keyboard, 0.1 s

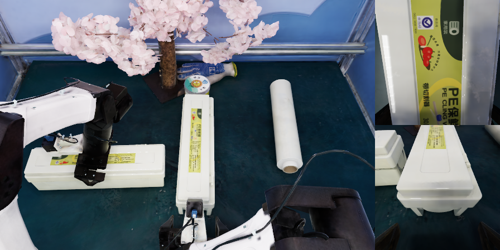R 14 692 271, 4 47 88, 100 -1 -4, 96. L -241 676 414, -28 96 0, -1 -1 100, 97. Camera 739, 0 78 63, 100 0 0

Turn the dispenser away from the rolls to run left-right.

L> a1 r3 s1
